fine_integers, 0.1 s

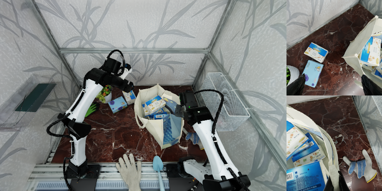R 272 -301 273, 59 -17 -79, -23 -97 3, 8. L 429 39 339, 51 -42 -75, -62 -78 2, 94. Camera -124 -60 881, 65 -1 -76, -1 -100 0
27213,-30138,27284,28566,-3243,9816,755,42855,3945,33941,25777,-8840,9646,9422

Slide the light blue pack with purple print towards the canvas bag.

27228,-30148,27275,28558,-3244,9810,28,45201,8089,25120,26504,-11480,6512,9460
